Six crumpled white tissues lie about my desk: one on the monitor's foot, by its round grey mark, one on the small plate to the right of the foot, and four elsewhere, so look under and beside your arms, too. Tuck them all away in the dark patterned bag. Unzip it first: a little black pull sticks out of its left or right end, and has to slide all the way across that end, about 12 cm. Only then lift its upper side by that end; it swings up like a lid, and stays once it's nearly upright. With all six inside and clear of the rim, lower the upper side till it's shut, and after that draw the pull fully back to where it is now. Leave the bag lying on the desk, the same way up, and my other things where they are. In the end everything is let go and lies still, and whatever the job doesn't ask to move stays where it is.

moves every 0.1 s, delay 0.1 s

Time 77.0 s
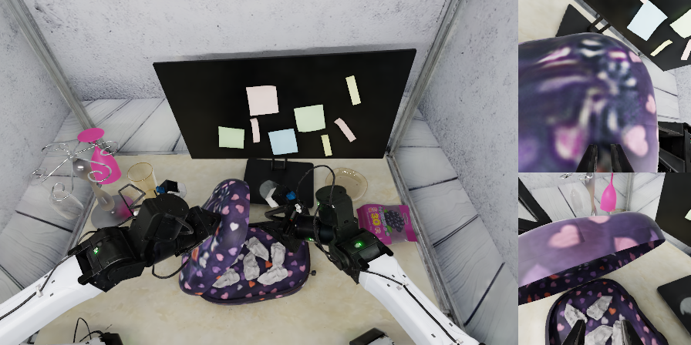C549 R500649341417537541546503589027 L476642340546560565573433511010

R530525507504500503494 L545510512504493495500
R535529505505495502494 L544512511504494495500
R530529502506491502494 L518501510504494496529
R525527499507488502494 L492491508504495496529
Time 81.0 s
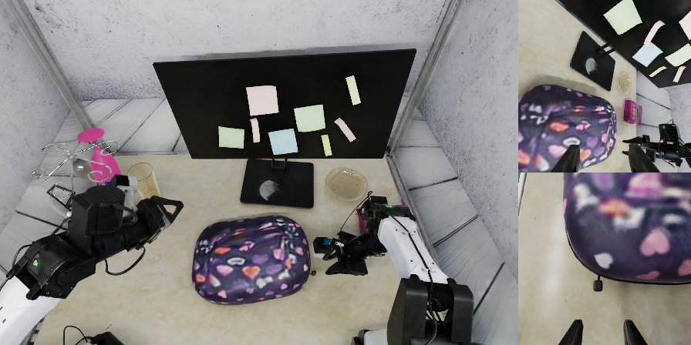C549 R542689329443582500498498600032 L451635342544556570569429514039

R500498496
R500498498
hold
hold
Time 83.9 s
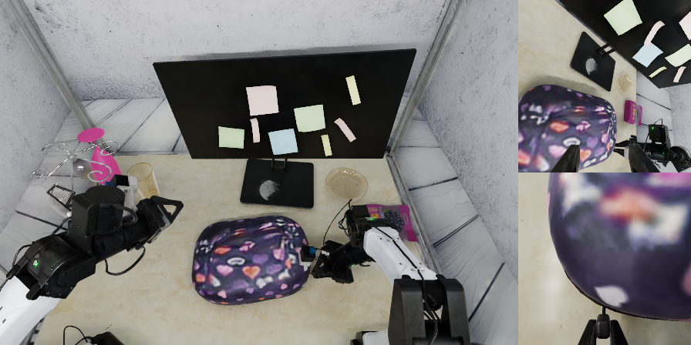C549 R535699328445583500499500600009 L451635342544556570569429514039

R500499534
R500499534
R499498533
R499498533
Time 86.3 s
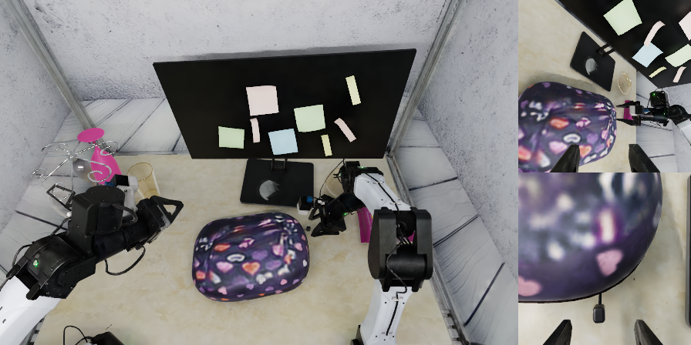C549 R537694363443582500500500600050 L451635342544556570569429514039

R521473497
R514482495
R509490495498498499500
R505496495
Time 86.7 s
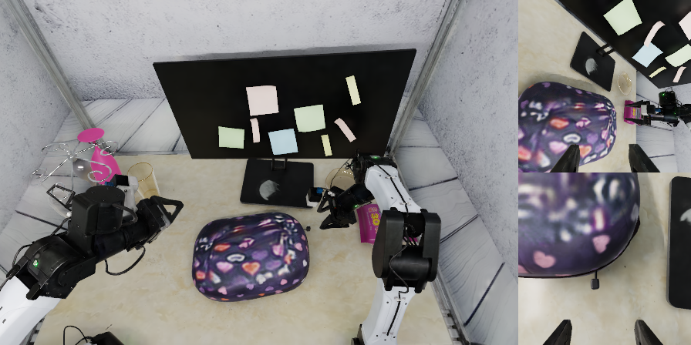C549 R542687364443582501500499600050 L451635342544556570569429514039

R504497497
R504497499
R504498500
R504498501
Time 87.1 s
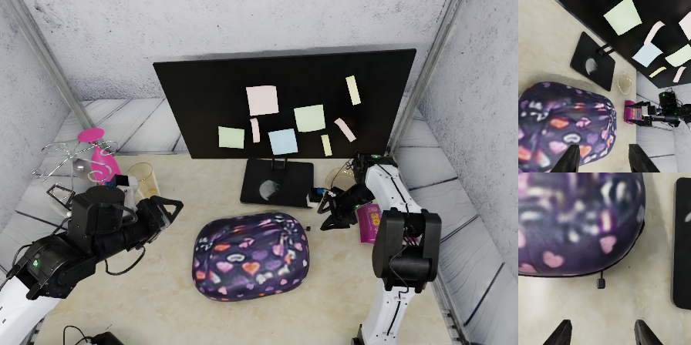C549 R542686363443582499499501600050 L451635342544556570569429514039

R504500500
R503502500
R502503500
R502503500
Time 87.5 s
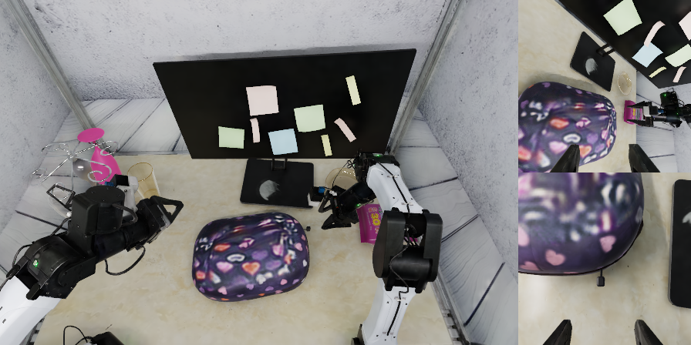C549 R543686363443582499499500600050 L451635342544556570569429514039

R502503500
R501502500
hold
hold
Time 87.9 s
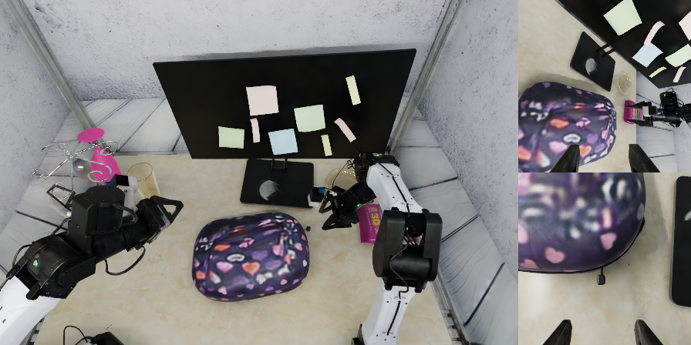C549 R543686363444583499499501600050 L451635342544556570569429514039

hold
R507501504502501499500
R515501507504503499500
R532501514508506497500
R546501520512508496500
R559502528515509493495
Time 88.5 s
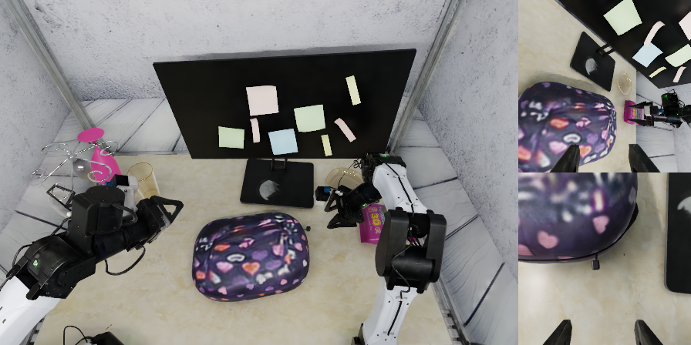C549 R549687365445583504504498600050 L451635342544556570569429514039

R567502535517510492495
R566504541517509491494
R564506544516508490494
R551515548512504490494
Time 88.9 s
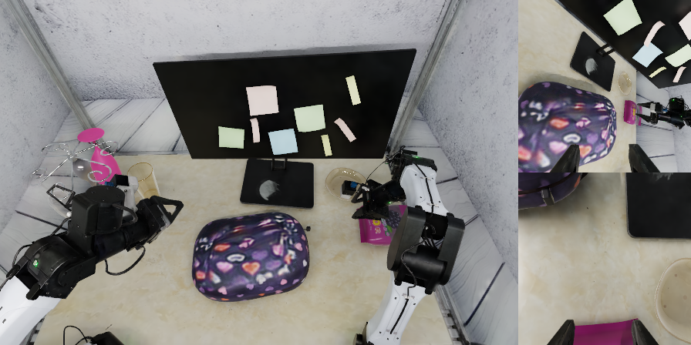C549 R570688374452585522516484597044 L451635342544556570569429514039

R541522551509501490494
R527527549505499491494
R517528544502498492494
R508528531501498494494
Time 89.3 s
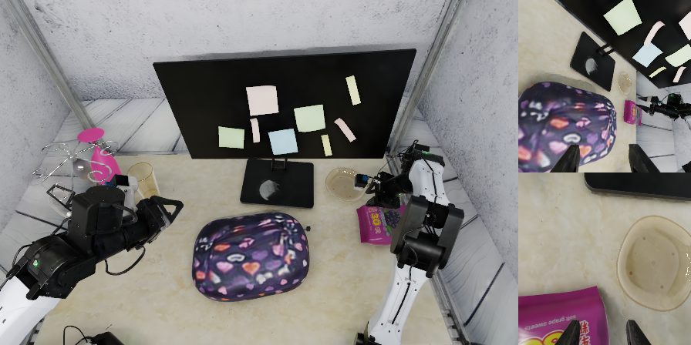C549 R584696389460587529518476596035 L451635342544556570569429514039

R501530520502498495494
R497527510502499497494
R497523507502499498494
R497516507502499499494
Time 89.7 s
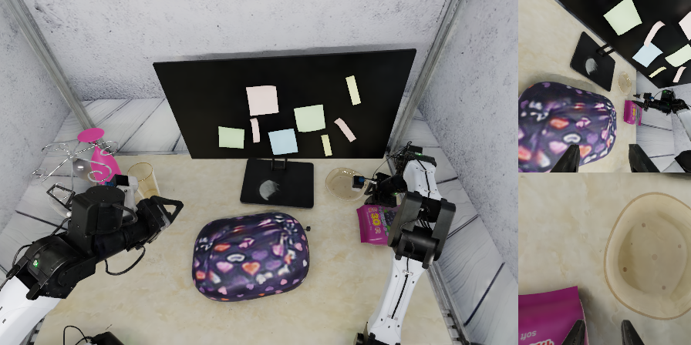C549 R586705394464589528516476596027 L451635342544556570569429514039

R497510506502499499494
R496508504501499500494
R495507502500499500494
R495507502500499500494
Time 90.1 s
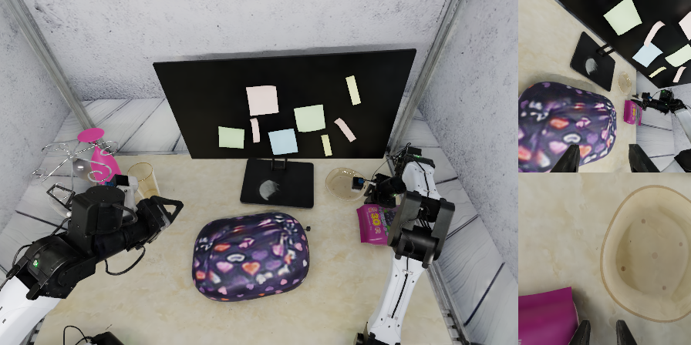C549 R586707395464589530516474595019 L451635342544556570569429514039

R495506502500499500494
R495505501500500500494
R496504501500500500495
R498502500
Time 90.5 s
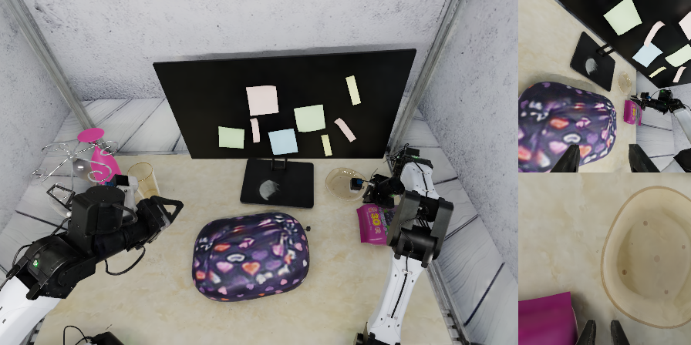C549 R585708395464589529515474595010 L451635342544556570569429514039

hold
hold
R501498500
R501498500
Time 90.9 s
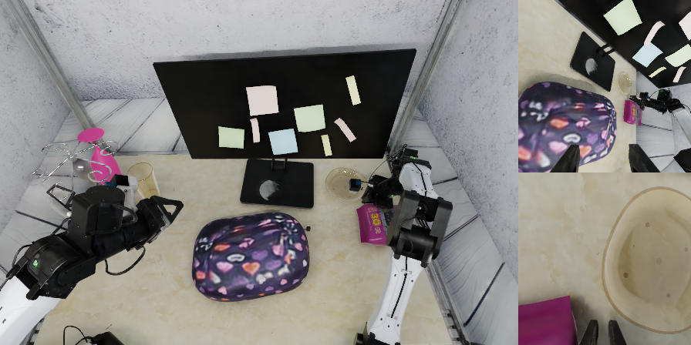C549 R585709395464589530515474595008 L451635342544556570569429514039

R500498500
hold
R500498500
hold
R500498500
R500498496
R500499493
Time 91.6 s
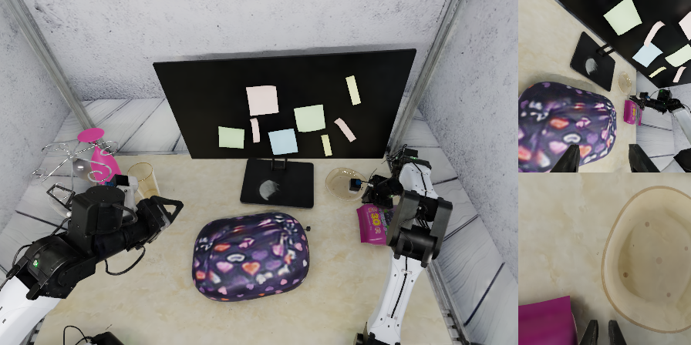C549 R585709395464589530515474595008 L451635342544556570569429514039

R497498490500498500500
R496494491502496499500
R495489493503494499500
R493486493504493498500
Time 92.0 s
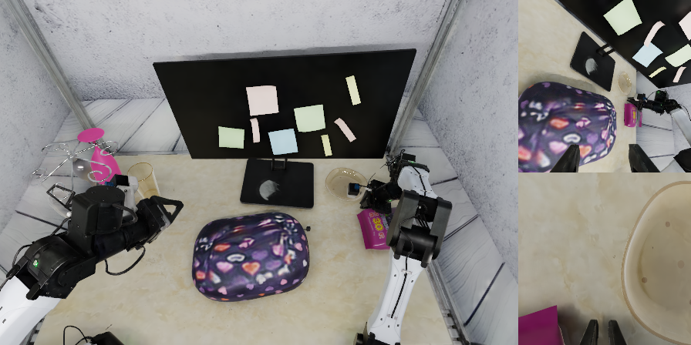C549 R584712392463589526515478596008 L451635342544556570569429514039

R492485493505491498500
R489485491504490499500
R490485492505489499500
R489486491504488499500
